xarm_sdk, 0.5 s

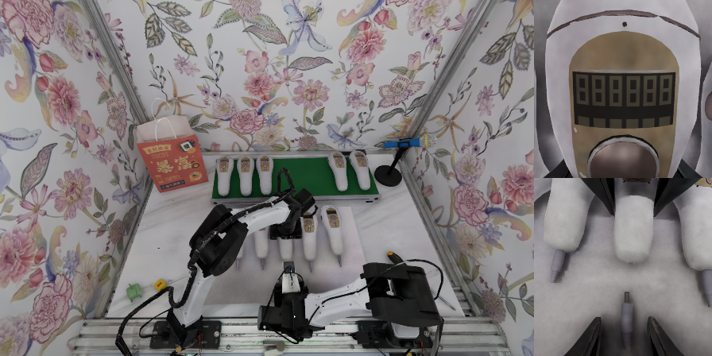R 147 2 19, 80 7 -60, 9 -100 1, 42. L 308 2 25, 15 -1 -99, 4 -100 2, 59. Camera -136 62 875, 64 1 -76, 0 -100 -1
right.set_servo_cartesian([147.1, 1.8, 19.2, 178.7, -53.2, 6.5])
right.set_gripper_position(382)
left.set_servo_cartesian([308.3, 2.2, 25.0, 179.1, -8.7, 2.2])
left.set_gripper_position(535)

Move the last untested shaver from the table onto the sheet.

right.set_servo_cartesian([149.7, -0.7, 15.3, 178.5, -53.1, 6.5])
left.set_gripper_position(311)
